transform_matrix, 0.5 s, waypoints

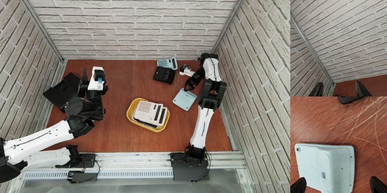R 443 -356 79, -5 30 -95, 77 -60 -23, 92. L 278 155 422, 97 19 15, 24 -86 -44, 45. Camera -122 -48 911, 50 -2 -86, -1 -100 2
right matrix: 0.637 0.769 -0.055 0.443 0.745 -0.596 0.300 -0.356 0.198 -0.231 -0.953 0.079; gripper: 0.092
left matrix: -0.048 0.242 0.969 0.278 -0.464 -0.865 0.193 0.155 0.885 -0.440 0.154 0.422; gripper: 0.045

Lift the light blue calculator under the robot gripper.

right matrix: 0.637 0.758 -0.137 0.430 0.756 -0.580 0.305 -0.354 0.152 -0.298 -0.942 0.034; gripper: 0.093
left matrix: -0.114 0.103 0.988 0.271 -0.214 -0.974 0.077 0.051 0.970 -0.203 0.133 0.377; gripper: 0.044
